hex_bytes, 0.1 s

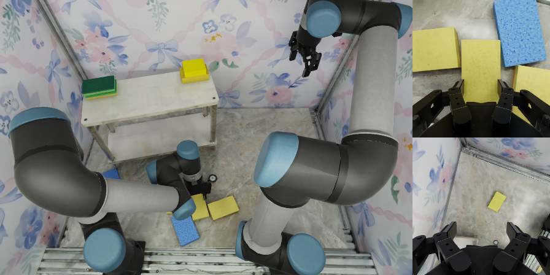R 309 584 699, 0 100 1, 29 0 -96, 85. L -62 1011 387, 6 97 -26, -97 0 -24, 54. Camera 1034, -2 82 57, 100 2 0

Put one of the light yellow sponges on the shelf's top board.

8008008008008008000008188017AD80080080080D
